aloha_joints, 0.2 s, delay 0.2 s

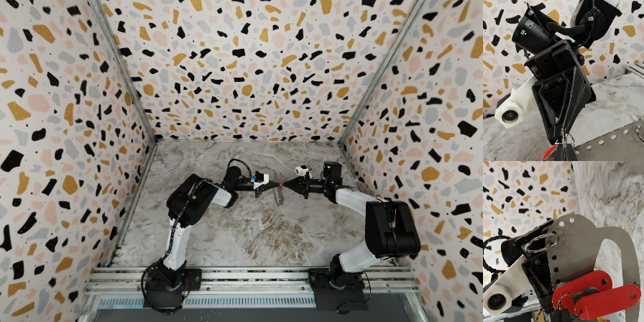R joints 1 90 44 7 -76 63, 316 -133 180, 16 97 -15, -20 -12 -97, 2. L joints -36 120 58 70 58 12, 309 -89 186, -7 -99 7, -95 4 -31, 2. Camera -144 77 874, 64 -3 -76, -1 -100 3
[-0.623, 2.097, 1.008, 1.217, 1.020, 0.207, 0.02, 0.021, 1.564, 0.762, 0.125, -1.328, 1.092, 0.02]

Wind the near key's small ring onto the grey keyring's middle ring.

[-0.605, 2.131, 1.073, 1.206, 1.122, 0.192, 0.00, 0.023, 1.557, 0.720, 0.226, -1.328, 1.165, 0.00]
